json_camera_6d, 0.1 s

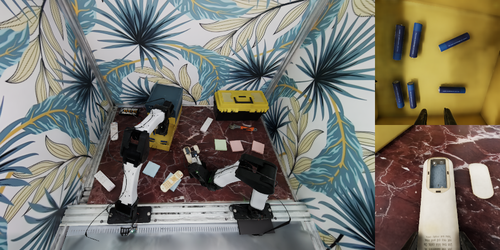R 31 229 938, -31 -24 92, 93 -27 24, 43. L -160 46 986, -17 46 87, 8 -87 48, 19. Camera 901, 5 -60 -80
{"right": {"position": [0.031, 0.229, 0.938], "rotation": [-0.188, -0.933, -0.307, 0.933, -0.268, 0.242], "gripper": 0.043}, "left": {"position": [-0.160, 0.046, 0.986], "rotation": [-0.982, -0.154, -0.107, 0.084, -0.873, 0.480], "gripper": 0.019}}

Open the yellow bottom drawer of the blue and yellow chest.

{"right": {"position": [0.030, 0.228, 0.937], "rotation": [-0.184, -0.934, -0.307, 0.934, -0.263, 0.241], "gripper": 0.000}, "left": {"position": [-0.168, 0.075, 0.992], "rotation": [-0.975, -0.187, -0.123, 0.087, -0.822, 0.563], "gripper": 0.018}}
